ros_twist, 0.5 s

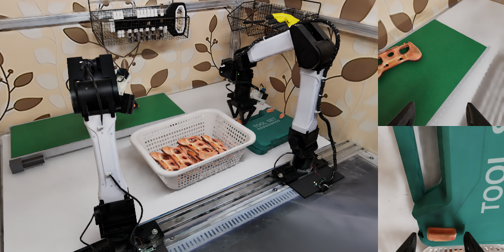R 276 -259 75, 0 1 -100, -100 4 0, 53. L 465 107 144, 53 -66 -53, -78 -63 2, 56. Camera -474 383 634, 74 -42 -52, -49 -87 -1

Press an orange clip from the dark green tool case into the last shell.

right_twist: {linear: {x: 0.000, y: 0.000, z: 0.000}, angular: {x: 0.00, y: 0.00, z: 0.00}}
right_gripper: {position: 0.053}
left_twist: {linear: {x: 0.138, y: 0.048, z: -0.039}, angular: {x: -0.07, y: -0.06, z: 0.31}}
left_gripper: {position: 0.056}
